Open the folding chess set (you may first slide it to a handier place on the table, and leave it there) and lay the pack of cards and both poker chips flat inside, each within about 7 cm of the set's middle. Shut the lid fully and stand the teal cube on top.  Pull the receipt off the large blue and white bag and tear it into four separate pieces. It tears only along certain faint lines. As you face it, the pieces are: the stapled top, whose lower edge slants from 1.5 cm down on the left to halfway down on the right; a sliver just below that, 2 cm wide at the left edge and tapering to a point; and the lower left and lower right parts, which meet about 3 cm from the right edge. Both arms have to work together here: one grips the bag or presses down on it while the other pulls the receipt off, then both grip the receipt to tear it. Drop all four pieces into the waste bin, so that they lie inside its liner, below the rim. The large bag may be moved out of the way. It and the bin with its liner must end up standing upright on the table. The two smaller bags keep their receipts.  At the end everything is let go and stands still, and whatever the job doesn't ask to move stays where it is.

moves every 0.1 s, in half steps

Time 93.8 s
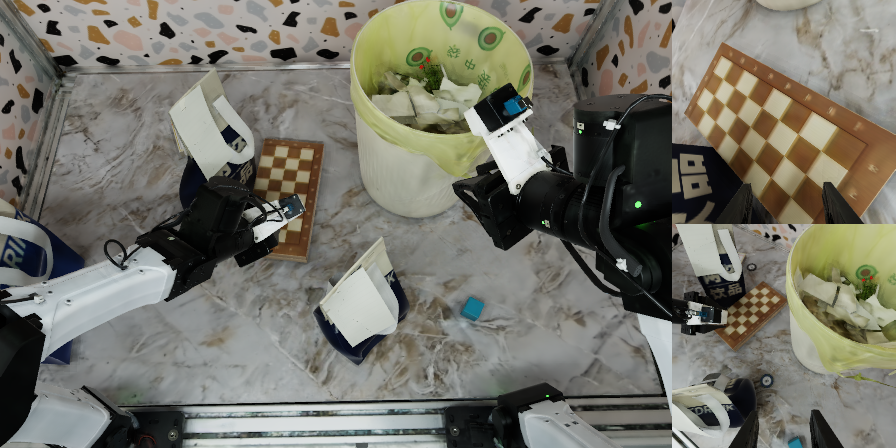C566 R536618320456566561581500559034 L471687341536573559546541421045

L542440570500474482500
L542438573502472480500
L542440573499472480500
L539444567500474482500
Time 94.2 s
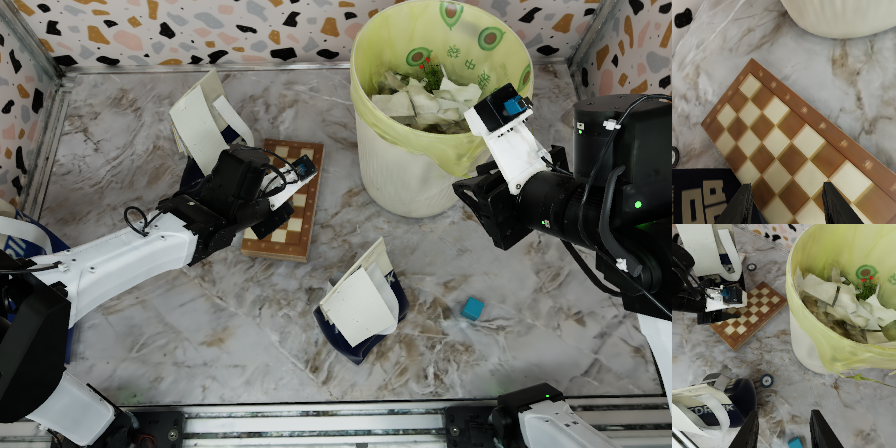C566 R536618320456566561581500559034 L476683352532573560559535427045

L541442574502474480500
L540444576500472479500
L537448570502474480500
L535448574500472479500
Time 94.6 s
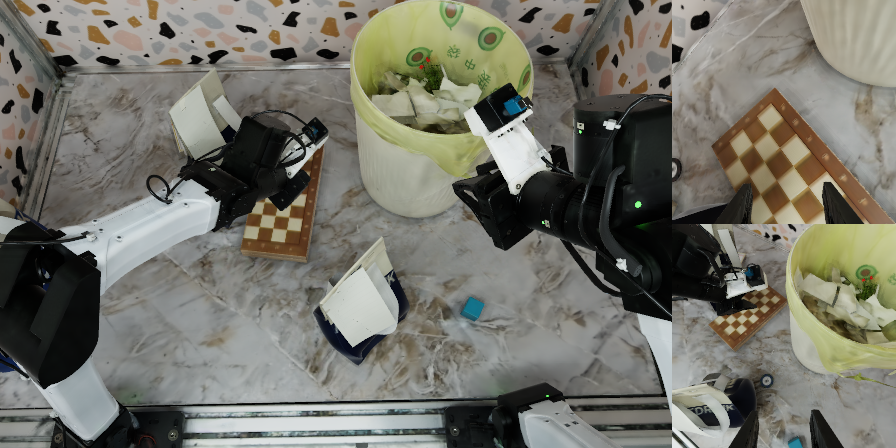C566 R536618320456566561581500559034 L481680362529573561569528433045

L533450577500470479500
L533450575502474480500
L527458581502472477500
L522464584500468476500
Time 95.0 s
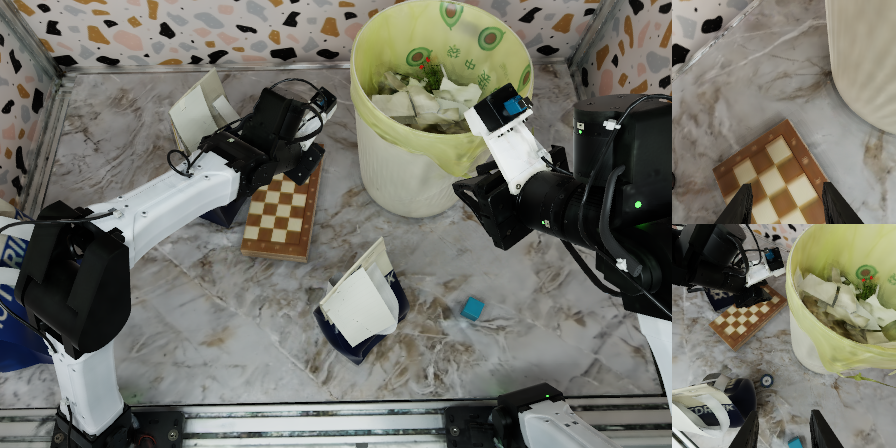C566 R536618320456566561581500559034 L486678373528574562579520441045

L520466580502470477500
L517478580500466476500
L517486580499464475500
L518486573500468479500
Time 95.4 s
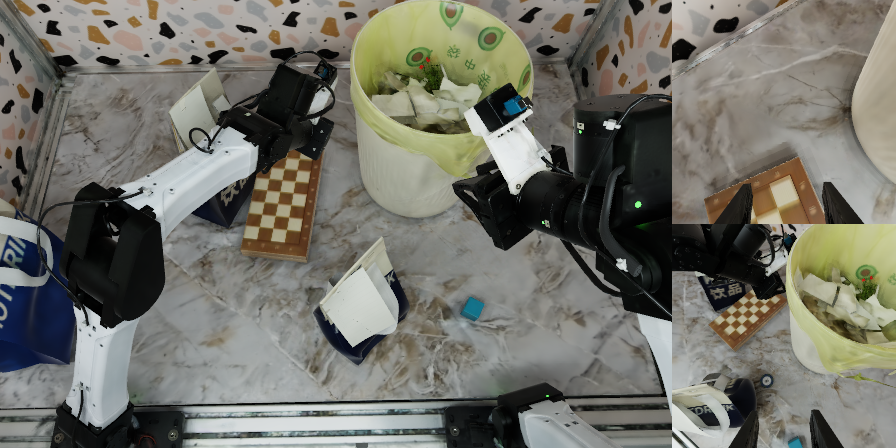C566 R536618320456566561581500559034 L489680384525574563588510453045

L511504566499466480500
L503514554499466483500
L502516552501468484500
L501502541502476489500
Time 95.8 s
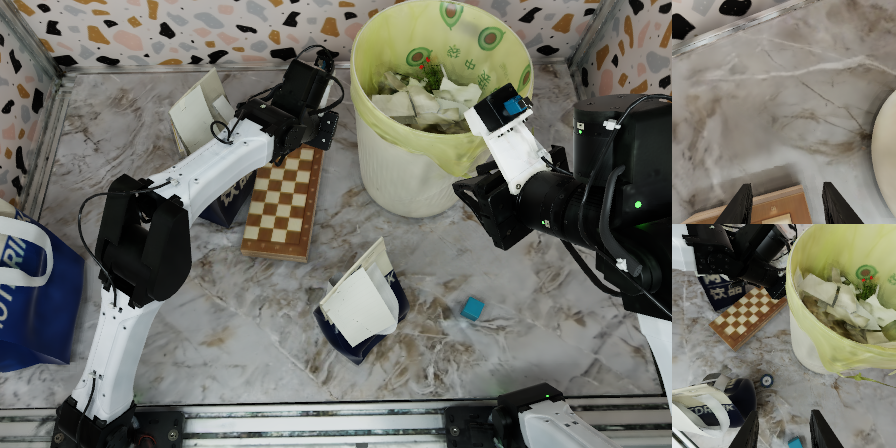C566 R536618320456566561581500559034 L490687390520576562593504465045

L498494533505480491500
L497486527508482494500
L500486527511484494500
L500488527510484495500
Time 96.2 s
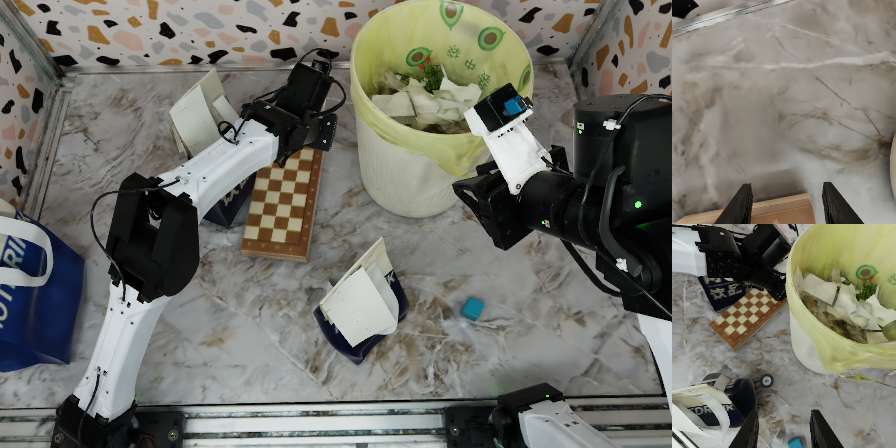C566 R536618320456566561581500559034 L489692392516578560596502473045

L503488527510486495500
L503482527511488494500
L504478525512490495500
L504478525512490495500
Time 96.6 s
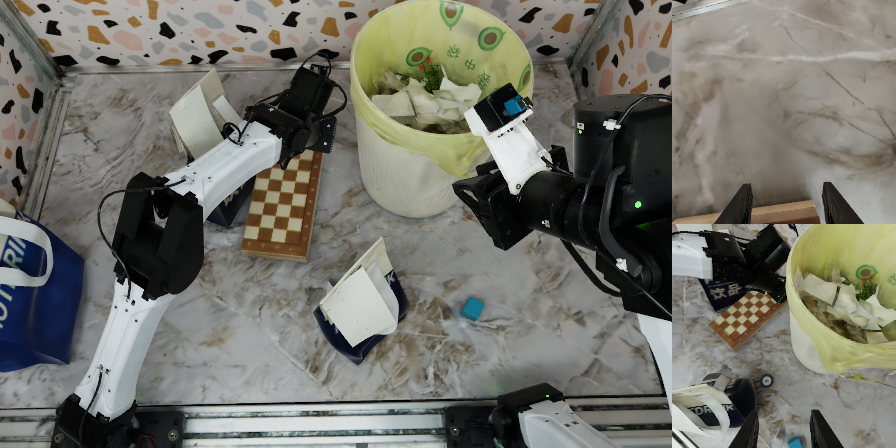C566 R536618320456566561581500559034 L488696392513579560597502477045

L504482525511490497500
L507478525511492497500
L508470524512494495500
L507464522512496495500
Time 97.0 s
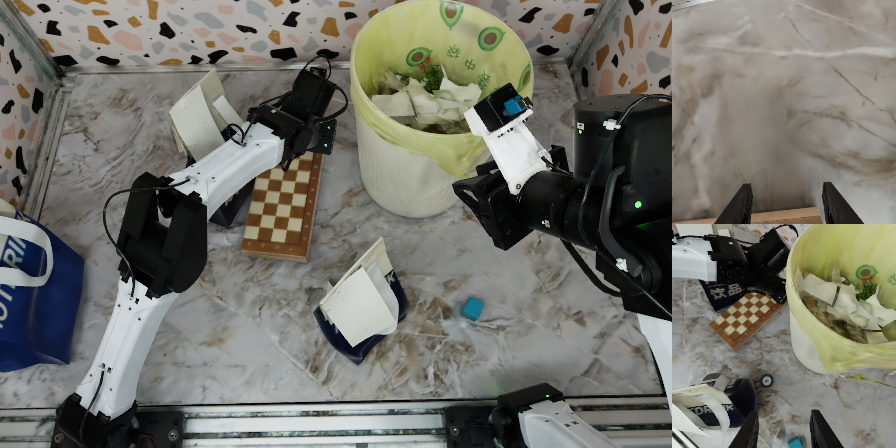C566 R536618320456566561581500559034 L488698393511580559598502479045

L508462521512496495500
L508462521512496495500
L508462521512496495500
L508466521512498495500
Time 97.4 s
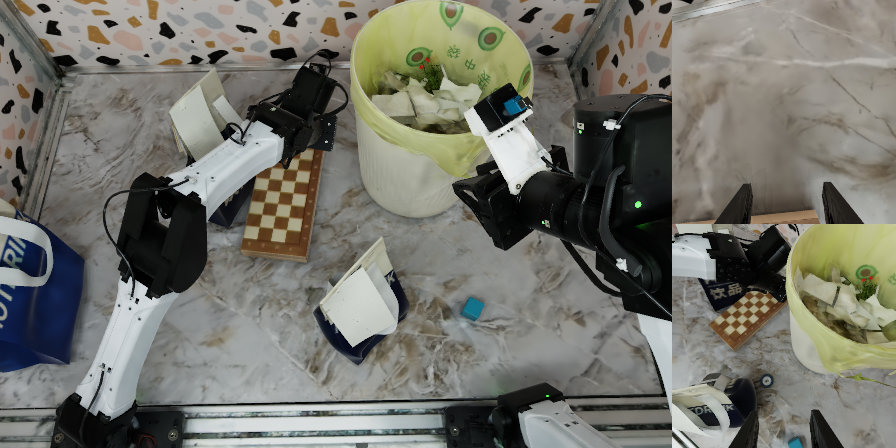C566 R536618320456566561581500559034 L488696394512578561598502480045

L506476514508498497500
L506484508507500498500
L505488507
L504494504
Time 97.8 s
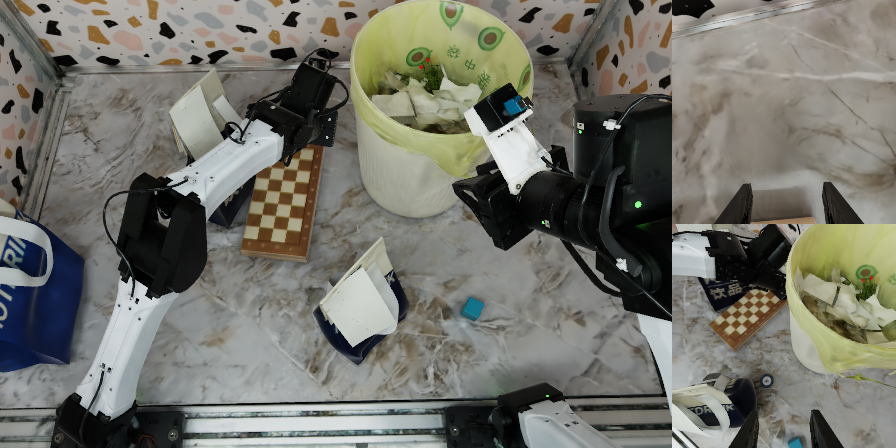C566 R536618320456566561581500559034 L489694396512576564598501481045

L503496500
hold
hold
hold
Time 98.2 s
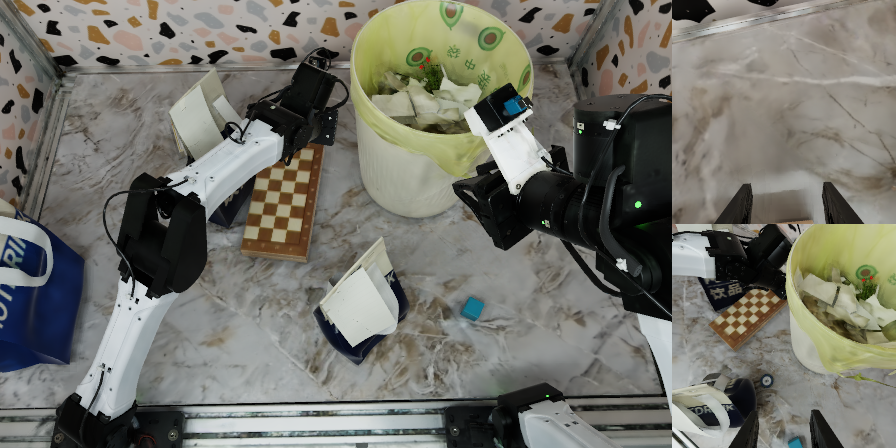C566 R536618320456566561581500559034 L489693396512576564598501481045

hold
L486512509497496500500
L477522517494492500500
L473528524493492502500
L472534523490492502500
L472544510489492503500
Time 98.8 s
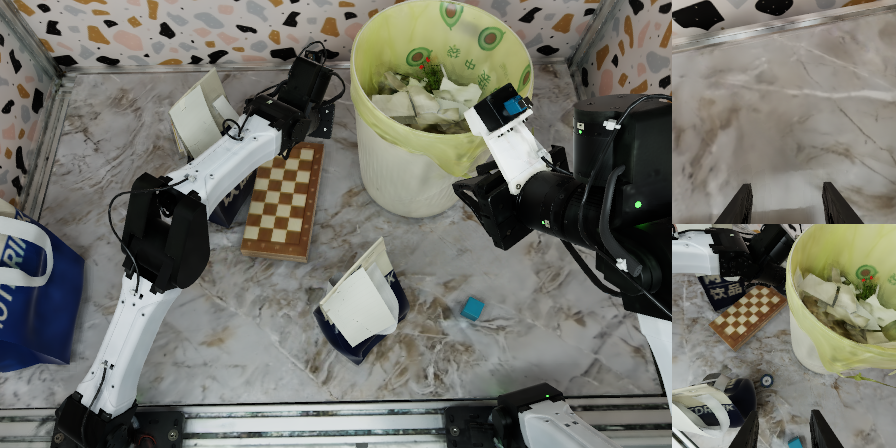C566 R536618320456566561581500559034 L487694400511575565599500483045

L481548497489492503500
L490546491489494503500
L494546492490494502500
L494548492490494502500
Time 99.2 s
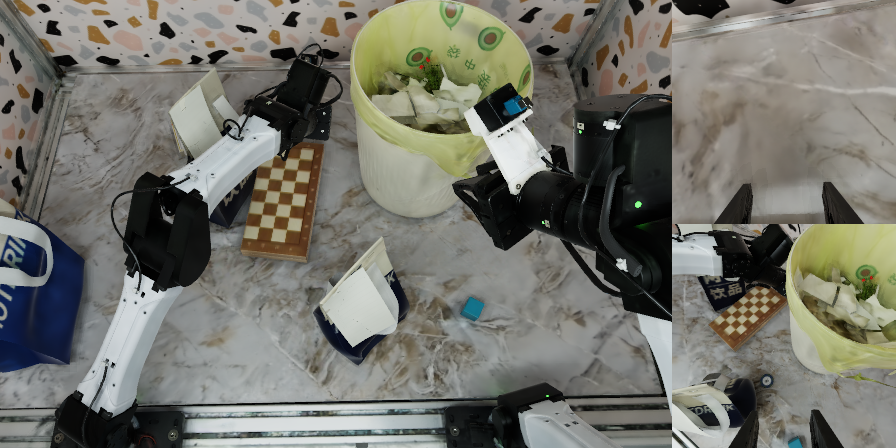C566 R536618320456566561581500559034 L485696400509576564599500485045

L494546492490494502500
L494542492492496503500
L495536493492496503500
L495530493493498502500
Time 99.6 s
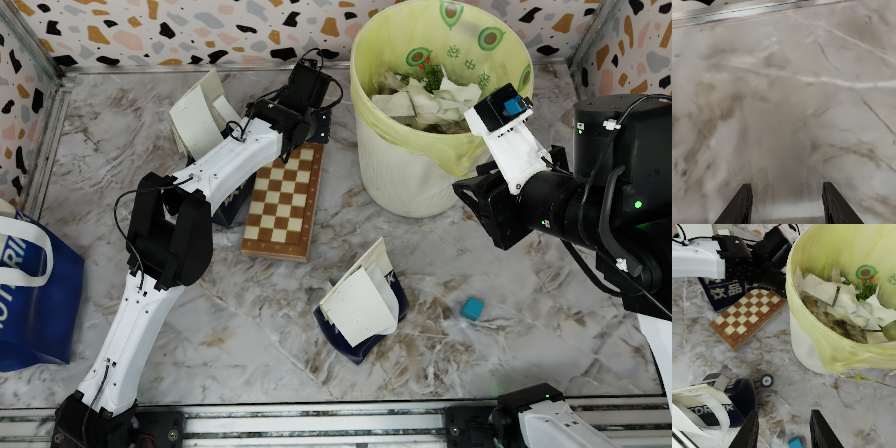C566 R536618320456566561581500559034 L485700400508577563599500487045

L495526493493498502500
L497524495495498503500
L497522495495498503500
L497522495495498503500
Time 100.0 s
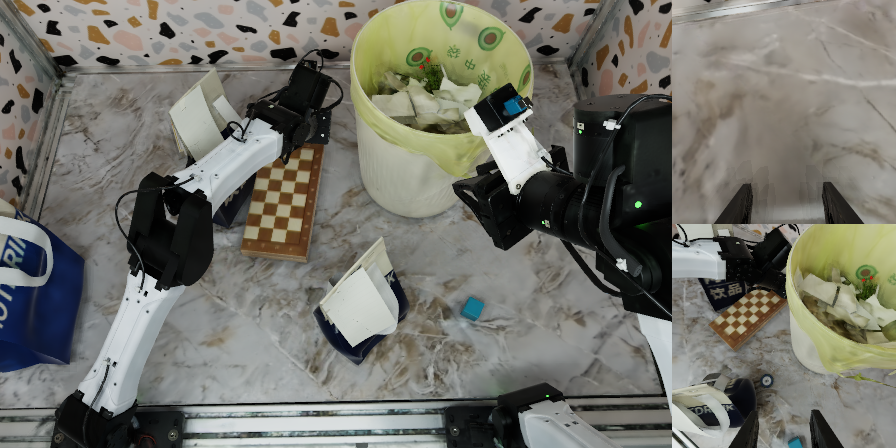C566 R536618320456566561581500559034 L485701400507578563599501487045

L496520496493498502500
L498512496
hold
hold
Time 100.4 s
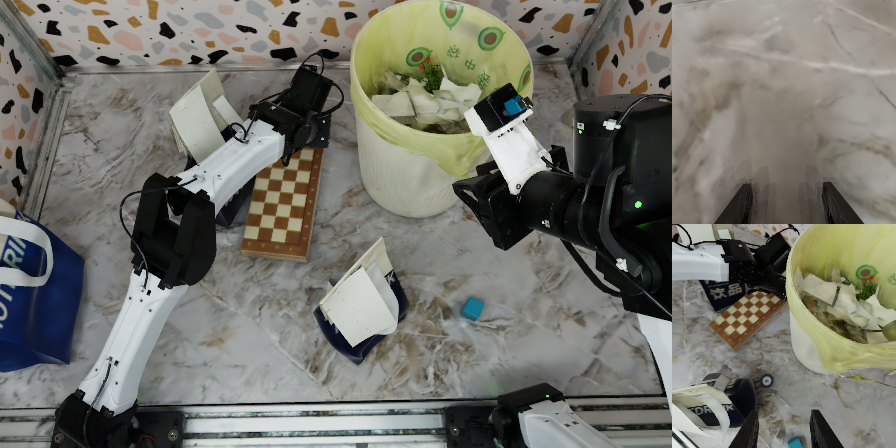C566 R536618320456566561581500559034 L484703399506580560599501488045

hold
L501496501
L501496501
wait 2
L501500490497502500500
L500502479494502500500
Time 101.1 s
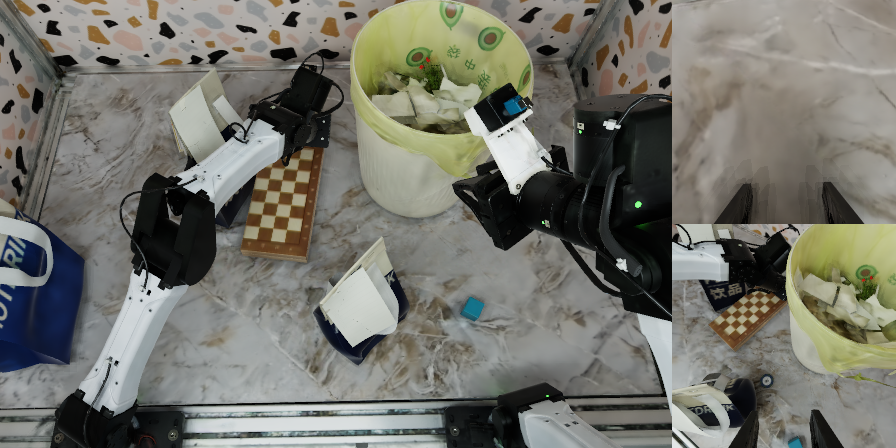C566 R536618320456566561581500559034 L484703399506580560599501488045

L502504467494504500500
L503500460494504500500
L509498441492508500500
L513500428492510500500
